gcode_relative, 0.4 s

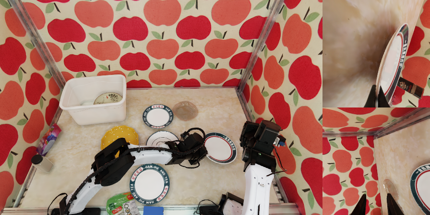R 288 -413 220, 86 -22 -46, -45 11 -89, 32. L 259 -262 42, 32 -69 -65, 27 -59 76, 5. Camera -140 -54 858, 64 0 -76, -1 -100 -1

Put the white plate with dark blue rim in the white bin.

T1 G91 G1 X0.0 Y0.0 Z0.0 A0.0 B0.0 C0.0 S32.8
T2 G91 G1 X-0.3 Y-0.3 Z-1.4 A0.1 B0.1 C0.0 S0.0
